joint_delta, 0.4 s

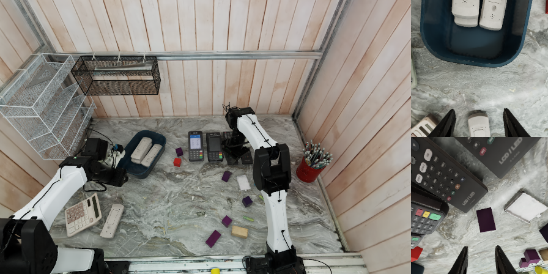R joints 13 130 118 -83 -10 62, 400 -181 86, -14 15 -98, -75 -66 0, 32. L joints -3 78 58 -48 6 10, 306 271 120, 36 -12 -93, -26 -97 3, 56. Camera -138 -68 891, 64 -1 -77, -2 -100 -1

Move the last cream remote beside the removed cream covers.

R500500500500500500499 L508422453380466485499
